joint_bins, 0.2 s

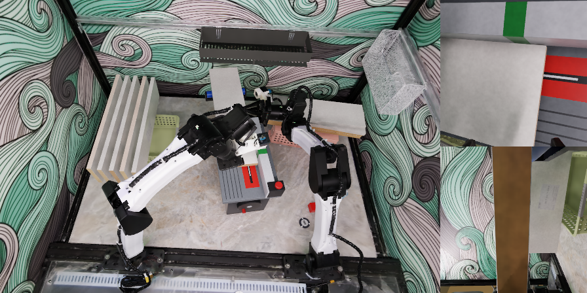R joints 10 130 93 37 -80 91, 487 -49 242, 0 100 1, 0 1 -100, 15. L joints -51 106 127 -83 -5 26, 265 -13 312, 34 -30 -89, -92 -28 -26, 50. Camera -122 28 1000, 51 0 -86, 4 -100 2

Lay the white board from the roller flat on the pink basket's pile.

129 124 135 116 129 128 0 128 128 128 128 128 128 135
